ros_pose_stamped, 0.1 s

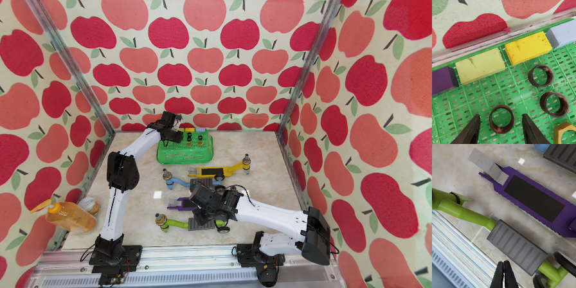R 120 -43 135, 19 42 -89, 60 -77 -23, 0. L 573 104 116, 56 -20 -80, -32 -95 0, 46. Camera -142 -90 879, 66 -3 -75, -2 -100 2
right_pose: {position: {x: 0.1202, y: -0.0426, z: 0.1351}, orientation: {x: -0.927, y: -0.292, z: -0.159, w: 0.174}}
right_gripper: {position: 0.0000}
left_pose: {position: {x: 0.5726, y: 0.1042, z: 0.1159}, orientation: {x: 0.936, y: -0.156, z: 0.310, w: 0.053}}
left_gripper: {position: 0.0456}

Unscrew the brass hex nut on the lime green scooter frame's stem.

right_pose: {position: {x: 0.1204, y: -0.0425, z: 0.1352}, orientation: {x: -0.927, y: -0.292, z: -0.159, w: 0.174}}
left_pose: {position: {x: 0.5714, y: 0.1043, z: 0.1285}, orientation: {x: 0.936, y: -0.156, z: 0.310, w: 0.054}}
left_gripper: {position: 0.0463}
